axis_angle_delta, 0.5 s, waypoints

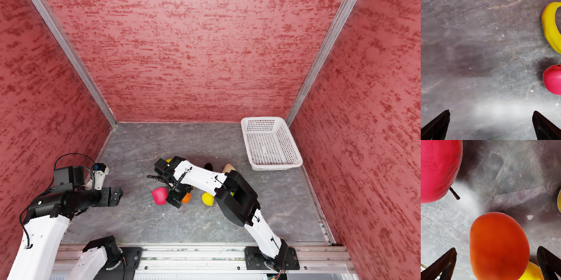R 232 52 51, -1 -3 -100, 87 -50 0, 90. L 197 334 161, 48 0 -88, 0 -100 0, 90. Camera -51 -62 800, 63 0 -77, 0 -100 1

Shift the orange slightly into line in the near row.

right position: 0.4 0.5 -1.3; rotation: 0.75 -0.58 -0.30 1.6; gripper: 8.0
left position: 0.0 0.0 0.0; rotation: -0.25 -0.13 -0.96 0.1; gripper: 9.1
